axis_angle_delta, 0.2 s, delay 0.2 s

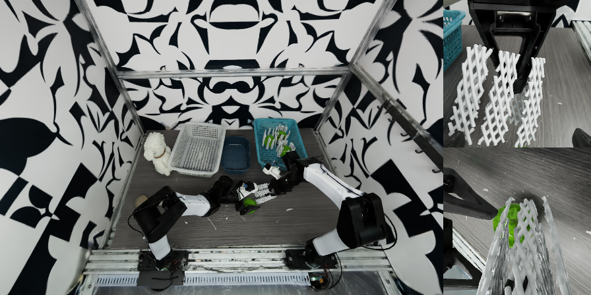R 238 -145 121, -9 58 -81, 33 -75 -57, 9. L 225 -85 113, 13 -93 -34, -99 -13 0, 87. Camera -127 63 907, 63 0 -78, -1 -100 0

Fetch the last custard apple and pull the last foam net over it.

right gripper: 1.0
left position: -0.6 2.8 -4.9; rotation: -0.99 -0.05 -0.09 4.8; gripper: 8.8
